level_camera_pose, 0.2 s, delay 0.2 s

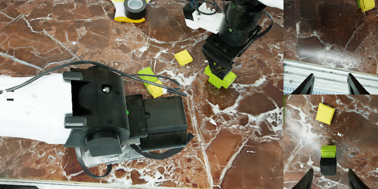R 176 629 420, -1 100 3, 68 -1 73, 62. L -45 588 212, -1 97 26, 99 -3 15, 54. Camera 711, 0 88 47, 100 0 0
R544657355499600503568499573062 L489647303499597526599497515054

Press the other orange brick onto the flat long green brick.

R534657360493599512580498560058
